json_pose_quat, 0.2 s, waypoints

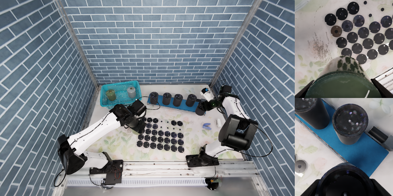R 337 -385 155, 48 24 -84, 40 -91 -3, 69. L 185 101 202, 25 -17 -95, -58 -82 0, 78. Camera -154 53 883, 63 -3 -78, -6 -100 -1
{"right": {"position": [0.337, -0.385, 0.155], "rotation": [0.073, -0.940, -0.193, -0.270], "gripper": 0.069}, "left": {"position": [0.185, 0.101, 0.202], "rotation": [0.045, 0.942, -0.300, 0.146], "gripper": 0.078}}

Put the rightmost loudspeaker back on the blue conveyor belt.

{"right": {"position": [0.367, -0.407, 0.172], "rotation": [0.066, -0.933, -0.178, -0.306], "gripper": 0.057}, "left": {"gripper": 0.066}}
